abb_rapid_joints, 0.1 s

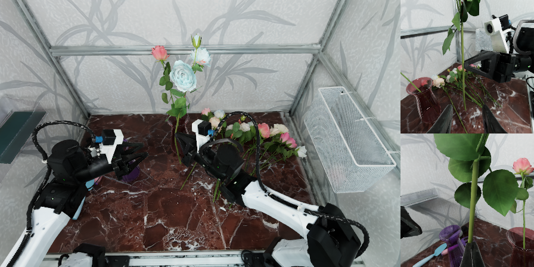R joints 44 77 49 36 -5 13, 310 14 349, 65 75 15, 76 -61 -21, 0. L joints -11 52 51 -7 50 5, 253 122 352, 48 -87 -9, -88 -48 1, 36. Camera -114 -51 882, 63 -1 -78, -2 -100 0
T_ROB_R: MoveAbsJ [44.2,76.5,49.5,36.3,-5.3,12.8], vmax, fine, tool0;
T_ROB_R: g_MoveTo 0.2;
T_ROB_L: MoveAbsJ [-10.6,51.5,50.6,-7.0,49.6,5.3], vmax, fine, tool0;
T_ROB_L: g_MoveTo 36.3;

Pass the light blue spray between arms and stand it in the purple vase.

T_ROB_R: MoveAbsJ [44.2,76.6,49.5,35.8,-5.3,13.0], vmax, fine, tool0;
T_ROB_R: g_MoveTo 0.0;
T_ROB_L: MoveAbsJ [-15.6,57.0,58.3,-11.1,44.4,5.9], vmax, fine, tool0;
T_ROB_L: g_MoveTo 29.6;
